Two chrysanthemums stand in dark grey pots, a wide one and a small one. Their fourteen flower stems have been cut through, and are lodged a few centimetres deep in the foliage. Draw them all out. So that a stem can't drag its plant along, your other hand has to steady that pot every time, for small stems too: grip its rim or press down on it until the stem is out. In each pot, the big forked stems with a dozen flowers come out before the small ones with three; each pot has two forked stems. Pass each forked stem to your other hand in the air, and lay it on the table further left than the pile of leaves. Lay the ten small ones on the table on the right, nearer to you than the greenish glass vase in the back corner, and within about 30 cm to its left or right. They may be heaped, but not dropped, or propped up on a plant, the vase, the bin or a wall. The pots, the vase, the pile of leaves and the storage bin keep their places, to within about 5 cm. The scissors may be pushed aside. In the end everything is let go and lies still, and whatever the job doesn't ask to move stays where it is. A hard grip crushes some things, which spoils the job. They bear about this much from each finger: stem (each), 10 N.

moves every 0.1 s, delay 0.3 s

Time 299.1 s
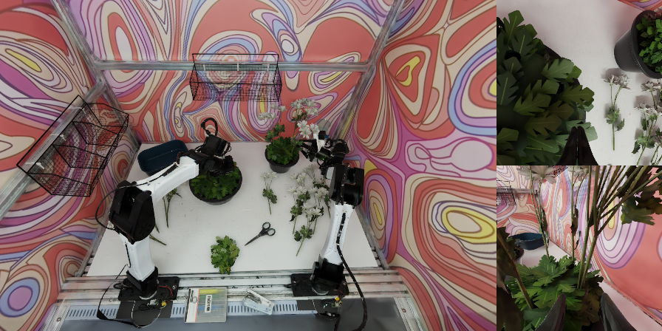C550 R566676434415494553553504585031 L488678395538578549590457498004

L550493532507502484500
L548493531507502484500
R491500506495500503500 L549494530507502484500
R482499511490499506500 L550495530507502483500
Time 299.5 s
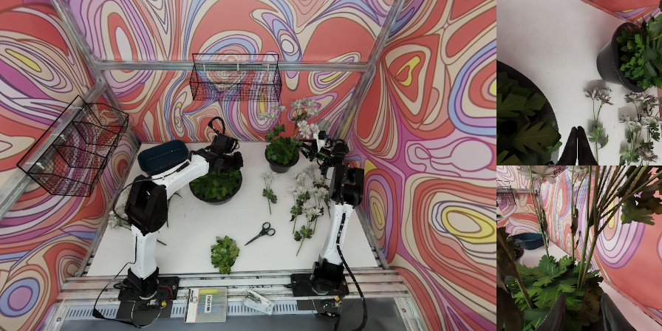C550 R566676434415494553553504585031 L499679404546572551585448496004

R476499515487499508500 L549493529507502484500
R477501513489499507500 L548494528507503483500
R484504510491500505500 L545494526506503484500
R493505508493501503500 L542494523506503485500
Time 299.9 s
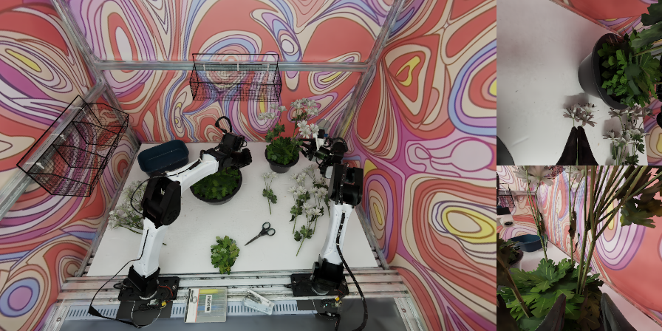C550 R562674437415494552552508585031 L512682413556564553577437494004

R496504506495501502500 L537494519506502487500
R497502505496501501485 L532496514505502489500
R496502503497500501485 L528497511505502491500
R496503502497500501492 L524498510505502492500
